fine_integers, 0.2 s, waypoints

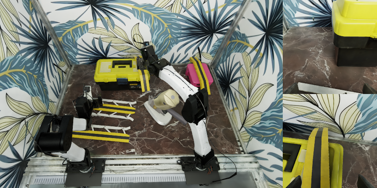R 540 -21 239, 80 13 -58, 16 -99 1, 77. L 388 308 99, 95 1 -32, 1 -100 0, 87. Camera -140 24 891, 56 -2 -83, -2 -100 1
53993,-2132,23890,-27297,-2354,-14045,7688,38806,30796,9858,-25507,-138,-18229,8680

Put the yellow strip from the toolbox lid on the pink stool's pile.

54649,276,21508,-26743,-2456,-14144,7604,38807,30796,9859,-25506,-138,-18229,8680
